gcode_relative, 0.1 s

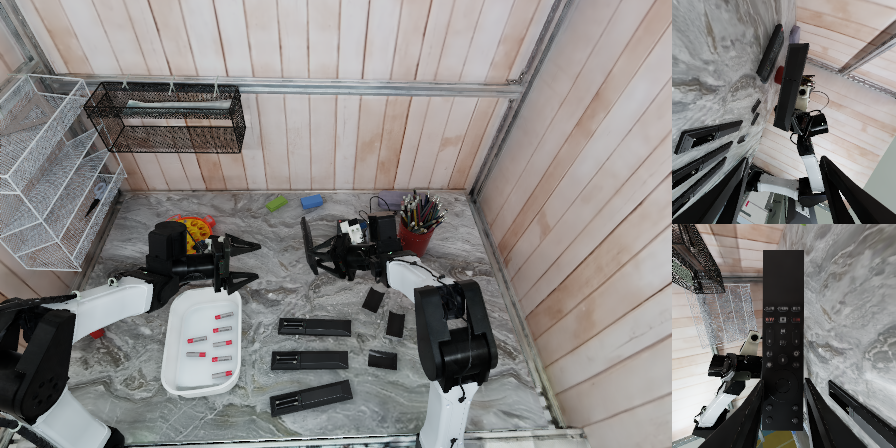R 425 -64 139, 22 91 -35, -12 -33 -93, 41. L 383 74 170, 34 -90 -27, 42 -11 90, 75. Camera -86 -97 879, 64 -1 -77, 2 -100 3

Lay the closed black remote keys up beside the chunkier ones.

T1 G91 G1 X5.5 Y0.3 Z-3.4 A-3.5 B-1.4 C-0.5 S28.4
T2 G91 G1 X-6.6 Y4.2 Z0.5 A2.9 B2.5 C1.1 S76.1
